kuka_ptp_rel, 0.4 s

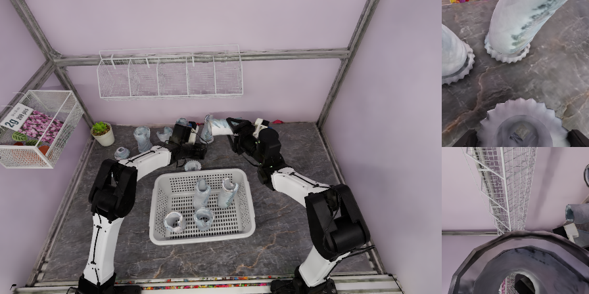R joints 19 96 57 39 -19 91, 467 -93 283, 80 61 -1, -1 0 -100, 56. L joints -25 131 99 -13 3 -11, 542 40 74, 61 -35 -71, -33 -93 17, 69. Camera -116 -50 876, 64 -1 -77, -3 -100 -1

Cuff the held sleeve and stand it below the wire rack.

R: GRIP(15.3)
L: PTP_REL {A1 -0.07, A2 -3.28, A3 -4.01, A4 4.67, A5 -2.28, A6 -4.67}
L: GRIP(27.7)
